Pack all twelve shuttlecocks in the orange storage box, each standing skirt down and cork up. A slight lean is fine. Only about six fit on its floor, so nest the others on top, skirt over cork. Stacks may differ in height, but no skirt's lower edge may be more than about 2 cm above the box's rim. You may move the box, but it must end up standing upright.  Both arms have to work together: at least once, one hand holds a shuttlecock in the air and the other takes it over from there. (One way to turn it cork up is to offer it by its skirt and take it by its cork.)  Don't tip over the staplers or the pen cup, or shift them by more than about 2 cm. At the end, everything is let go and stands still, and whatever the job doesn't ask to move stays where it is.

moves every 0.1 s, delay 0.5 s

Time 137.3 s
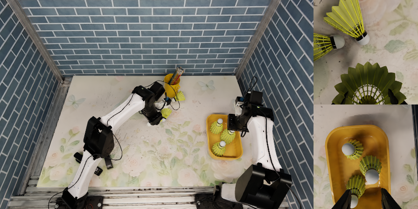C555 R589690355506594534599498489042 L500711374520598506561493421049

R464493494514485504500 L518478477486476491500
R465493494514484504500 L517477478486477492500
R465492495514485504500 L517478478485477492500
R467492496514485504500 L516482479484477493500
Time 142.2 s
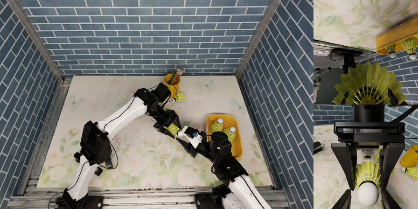C555 R526683342430532564561479577042 L525689346565566463562481576049

R500498501500502501488
R500499501500501500488
R500499500500501500488
R501499501500500500488
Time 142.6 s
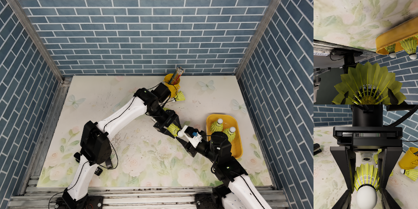C555 R526683343430530564561479576041 L525689346565566463562481576049

R501499500500500500488
R501500500500500500488
R500499500500500500494
R500500500500500500494
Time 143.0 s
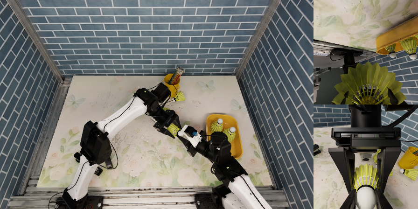C555 R526682343431530565562479576026 L525689346565566463562481576049

R500500500500500500494
R500499500500500500504
hold
hold
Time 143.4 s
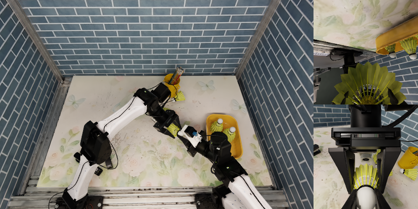C555 R526682343431530565562479576024 L525689346565566463562481576049

L500501500500500501540
L500501500500500501540
L500501500500500500522
L500501501
L500502502
L500502502
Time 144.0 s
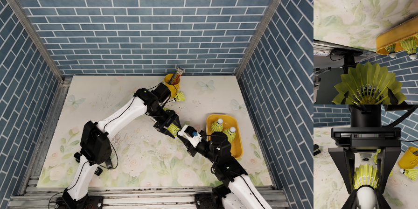C555 R526682343431530565562479576024 L525689346565566463562481576057

L494497505
L489492507
R507496495 L477489510503500503500
R513493490 L466489513506501505500
R525493494494505499500 L456496512510501508494
R533491498489508498500 L451500510513501511494
R535496506484510496500 L450502505515502512489
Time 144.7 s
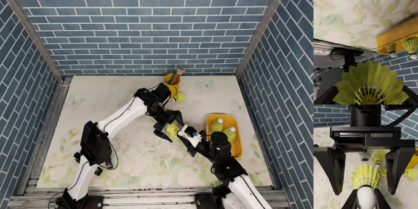C555 R526682343431530565562479576024 L525688345565566463562481576088

R534506509480511496500 L451501504517503512492
R531515511477510496500 L452505505517503512500
R530515512477511496500 L452508507517503512500
R530511514479511496500 L454510509517502512500
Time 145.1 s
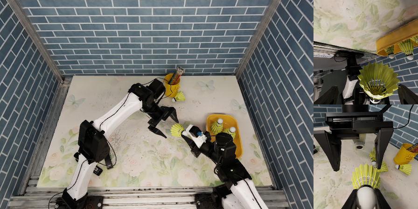C555 R532680343435531570567480571024 L517687349562570466563480575084

R530508515480512496500 L455509510518502512500
R533508516481514496500 L458507511519502512500
R534508515481515495500 L460506512520503511500
R534507515481515495500 L461506513520503511500
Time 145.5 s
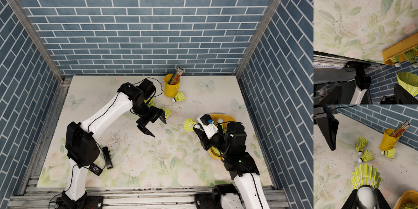C555 R545678349449545573578489561025 L503688349553581474567478571075

R534507515480516495500 L461507513520502512500
R534508514479517496500 L462506514520502512500
R534509512479518496500 L463506514520502512500
R534509511478518496500 L464505514520502512500
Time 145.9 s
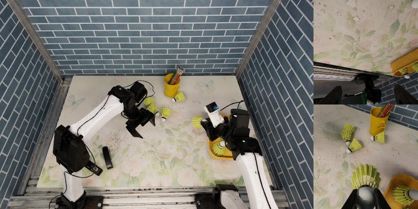C555 R555680357461562569586498550025 L491691349543589484571478567075

R532510509479517497500 L466504514519502512500
R524509503483513498500 L474502514515501509500
R520510499485512498500 L478501514514501508500
R517508498486510498500 L479501512513500508500
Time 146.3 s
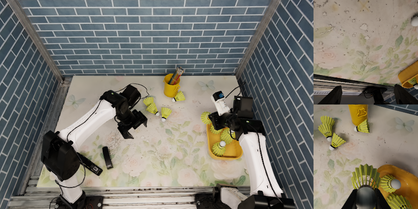C555 R565679365476575562593501536025 L480694350533594496575476561075

R517506501487510498500 L479501510512500508500
R515507501488509499500 L481499509512500507500
R511508497490506499500 L485498510510500505500
R509507495491505500500 L486499509509500505500
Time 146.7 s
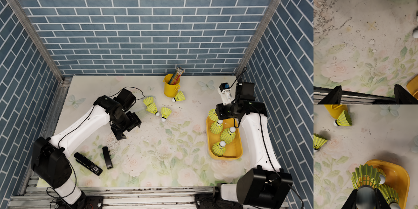C555 R574680371488585552598502520025 L473695351525597508579475556075

R509506496491505500500 L487499509508500505500
R509505498492505500500 L486499508508500505500
R509506499491505499500 L486499507508500505500
R509507498491505499500 L486499507509500505500
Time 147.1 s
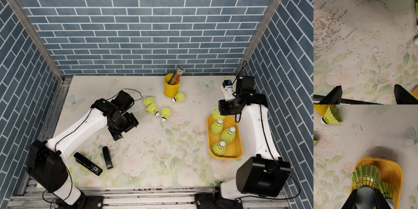C555 R579681373494589545599501512025 L469697352520597515581475554075

R507506497493504500500 L488498507508500504500
R504506495494503500500 L490497507506500503500
R502506493495502500500 L492497507505499503500
R502505494496501500500 L492497506505499503500
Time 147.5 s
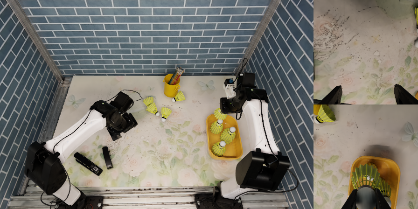C555 R581681374496591541600501507025 L467697353517597518582476552075

R501505495496500501500 L492497506505499502500
R501505495496500501500 L493497506504499502500
R501504496497500501500 L494498505504499502500
R500503498 L496499504503500501500
